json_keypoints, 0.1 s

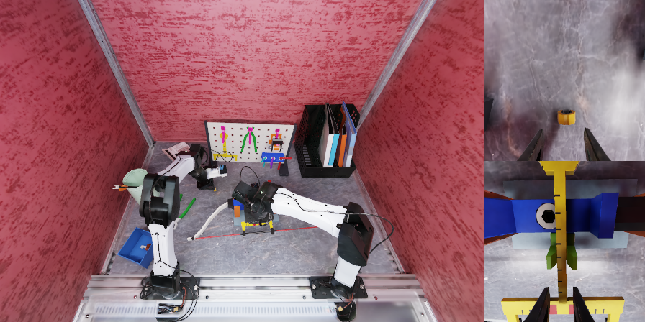R 225 -9 112, 18 1 -98, 10 -100 1, 22. L 421 194 48, 10 -37 -93, -97 -23 -1, 41. Camera -111 64 879, 63 -2 -77, -1 -100 2
{"right": {"points": [203.1, -10.1, 230.5, 222.8, 12.3, 112.4, 226.9, -29.6, 112.6]}, "left": {"points": [409.7, 237.8, 159.3, 391.5, 186.6, 48.0, 450.9, 200.9, 48.6]}}

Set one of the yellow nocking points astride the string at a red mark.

{"right": {"points": [199.7, -12.4, 247.0, 221.1, 10.8, 129.3, 225.1, -31.8, 129.4]}, "left": {"points": [410.4, 231.9, 143.5, 390.4, 180.9, 32.5, 449.9, 194.6, 32.3]}}
